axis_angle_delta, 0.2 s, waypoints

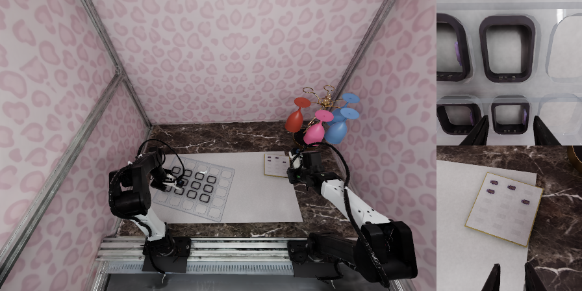R 315 -255 108, 57 12 -81, 21 -98 0, 27. L 272 364 27, -4 -2 -100, -97 25 3, 48. Camera -117 36 887, 60 6 -79, 4 -100 -5

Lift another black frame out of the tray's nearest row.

right position: 0.6 0.4 -0.3; rotation: 0.07 -0.79 -0.61 2.3; gripper: 3.0
left position: 0.1 0.1 0.6; rotation: 0.36 -0.93 -0.11 1.0; gripper: 4.8
